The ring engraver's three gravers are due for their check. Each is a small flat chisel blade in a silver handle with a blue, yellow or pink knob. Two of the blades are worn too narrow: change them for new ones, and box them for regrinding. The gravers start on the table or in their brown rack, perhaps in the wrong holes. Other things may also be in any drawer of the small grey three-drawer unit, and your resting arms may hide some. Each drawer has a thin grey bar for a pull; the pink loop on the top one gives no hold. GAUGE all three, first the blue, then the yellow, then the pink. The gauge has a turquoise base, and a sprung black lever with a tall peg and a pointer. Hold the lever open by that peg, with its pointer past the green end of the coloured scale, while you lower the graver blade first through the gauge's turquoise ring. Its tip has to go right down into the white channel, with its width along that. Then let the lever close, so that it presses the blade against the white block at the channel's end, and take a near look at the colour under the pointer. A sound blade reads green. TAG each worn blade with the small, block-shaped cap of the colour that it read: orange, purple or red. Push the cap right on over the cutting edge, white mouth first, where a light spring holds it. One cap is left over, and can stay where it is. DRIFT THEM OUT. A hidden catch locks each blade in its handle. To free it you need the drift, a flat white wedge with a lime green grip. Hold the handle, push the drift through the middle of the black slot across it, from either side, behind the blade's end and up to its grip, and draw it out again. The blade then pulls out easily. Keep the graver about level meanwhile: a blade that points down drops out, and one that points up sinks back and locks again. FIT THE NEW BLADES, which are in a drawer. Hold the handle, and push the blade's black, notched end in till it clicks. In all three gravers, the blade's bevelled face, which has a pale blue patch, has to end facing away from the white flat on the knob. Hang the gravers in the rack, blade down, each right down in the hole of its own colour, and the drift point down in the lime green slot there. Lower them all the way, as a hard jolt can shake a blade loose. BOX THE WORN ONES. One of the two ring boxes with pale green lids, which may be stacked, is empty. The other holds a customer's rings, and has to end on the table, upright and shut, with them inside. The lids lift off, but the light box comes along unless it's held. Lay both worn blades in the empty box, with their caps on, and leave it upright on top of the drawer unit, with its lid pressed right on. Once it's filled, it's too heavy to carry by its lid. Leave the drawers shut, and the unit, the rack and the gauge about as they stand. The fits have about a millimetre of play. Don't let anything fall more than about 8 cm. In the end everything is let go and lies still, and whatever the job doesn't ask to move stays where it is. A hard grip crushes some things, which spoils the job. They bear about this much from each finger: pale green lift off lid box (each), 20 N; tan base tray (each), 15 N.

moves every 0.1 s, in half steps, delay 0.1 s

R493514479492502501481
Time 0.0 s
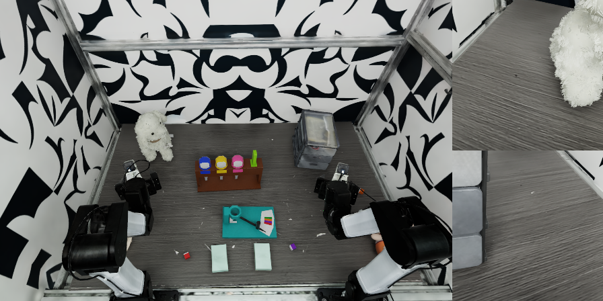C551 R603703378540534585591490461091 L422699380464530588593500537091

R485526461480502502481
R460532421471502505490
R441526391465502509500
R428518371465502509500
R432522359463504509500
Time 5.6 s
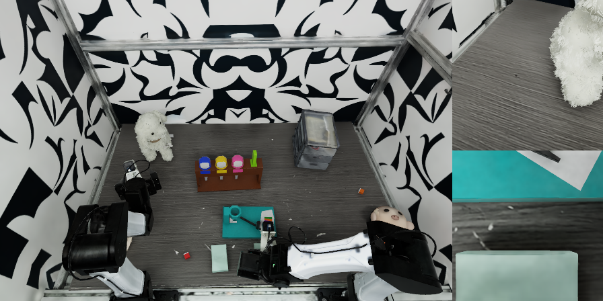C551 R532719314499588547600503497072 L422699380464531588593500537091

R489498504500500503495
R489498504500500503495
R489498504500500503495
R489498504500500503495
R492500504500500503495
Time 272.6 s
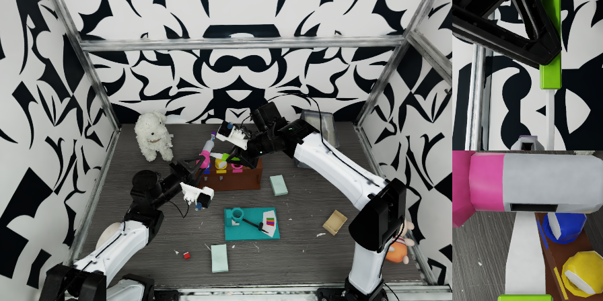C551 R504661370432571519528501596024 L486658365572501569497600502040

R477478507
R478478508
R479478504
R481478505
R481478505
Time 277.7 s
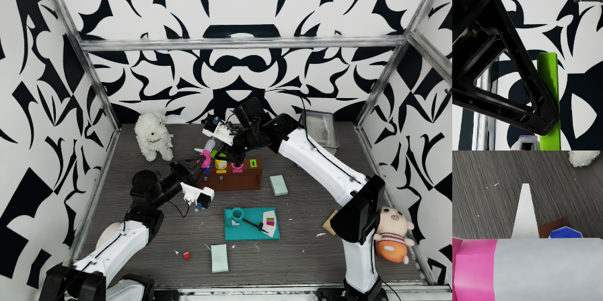C551 R496660372435573521532501595024 L487656364574499568498600504040

R513492500 L499504502
R516492499 L499504502
R516492499 L498504503
R520492498 L499504502
R521492496 L499504502
R521492496 L498504503
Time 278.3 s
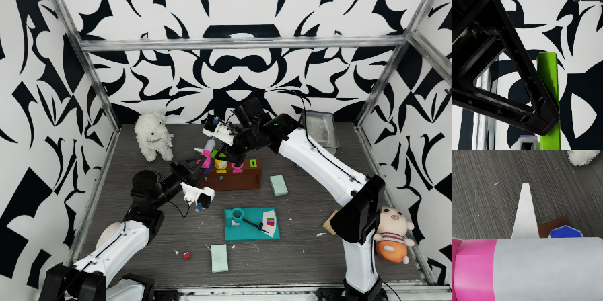C551 R496660371435573521533502594024 L487656364574499568498600504040

R521492496 L495504504
R525490494 L495504504
R531490493 L496502502
R536488493 L496500502
R536488493504498505490 L496500502
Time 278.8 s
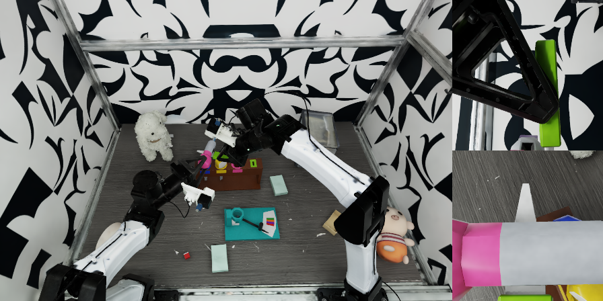C551 R498660370436574521533502594024 L487657364574500568497600503040

R535488494504498505490 L496498502
R534486496505496506490 L496498502
R531486499505496506490 L497496500
R531486496505496506490
R531486496505494506490 L500496500
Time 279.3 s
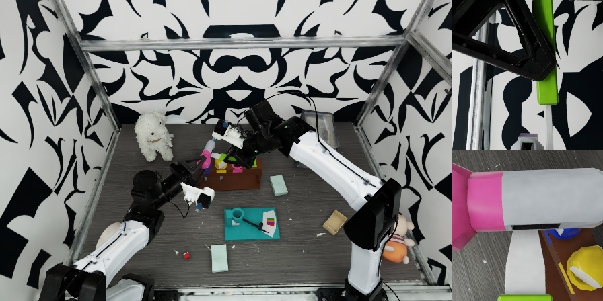C551 R504660368437575521534503594024 L487657364573501568497600502040

R531488496505494506490 L500496500
R531488496505494506490
R531490496505494506490
R529490495505494506490
R528494494504494505490 L506494495
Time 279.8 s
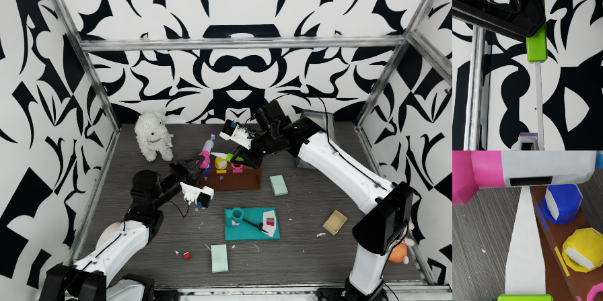C551 R509657368435572522534502594024 L486660365571504570496600498040

R529524489497494498490 L512462491515508497490
R534568489484498488490 L512428494528508494490
R532592492479500481490 L511424496531506493490
R528592494479500481490 L510426497529506495490
R523580493482498484490 L506432499526504495490
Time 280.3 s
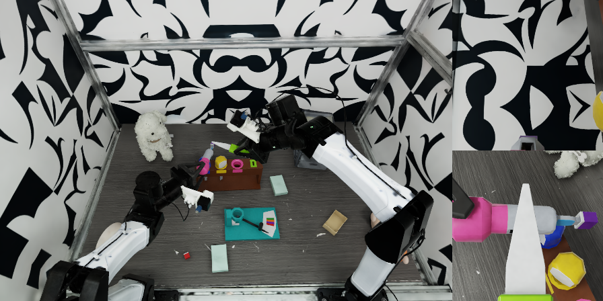C551 R511649368428565526533498595024 L485665365571510569495599491040

R521576493482498484490 L503444500522502497490
R521576493482500484490 L503466500514500498490
R521576493482500484490 L500488500506500499490
R521568493484500485490
R515550494487500487490 L498504503
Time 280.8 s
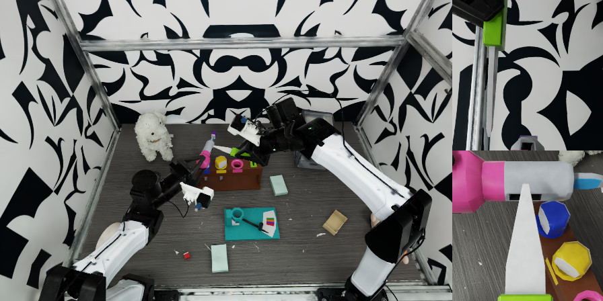C551 R512653367430567524532500595024 L486657364573501568497600502040

R508530496492500491490 L499506502
R501522498495500494490 L500506503
R499518502495500496490 L499506502
R498516503 L498506503
R498512503 L498506503
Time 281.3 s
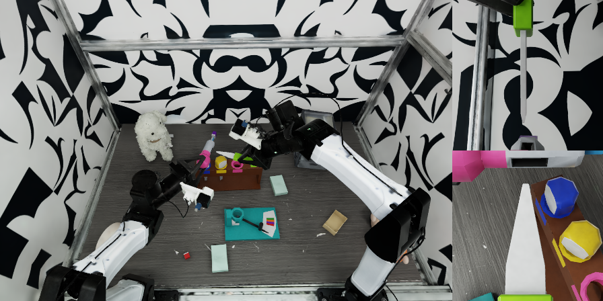C551 R514657366433571521532502595024 L486657364573500568497600502040

R499506502 L500506503
L502506501
L500506503
L499506502
L499504502
hold
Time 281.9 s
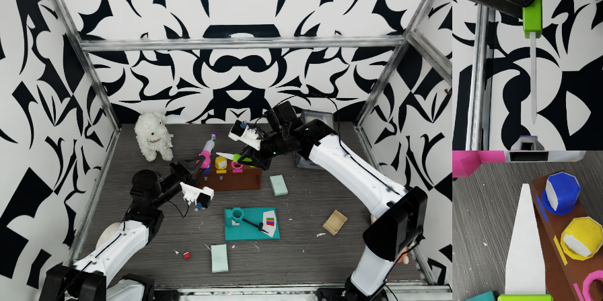C551 R514658366433572520532503595024 L486657364573501568497600502040

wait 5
R497490500
R494484501500502503490
R489472504502502504490
R484458508504502508490
R483454509504502508490
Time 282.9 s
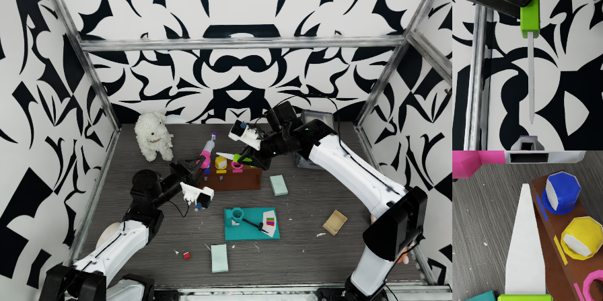C551 R513658367433571521532503595024 L486658364573501568497600501040

R484460505502500507490
R487476500
R491488495
R494492495
R494490495
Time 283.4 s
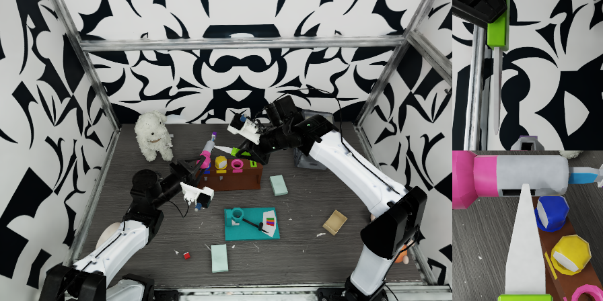C551 R512653368431569523532501595024 L486658364573501568497600501040

R492490497
R492490497
R492490497
R494492495
R495494496
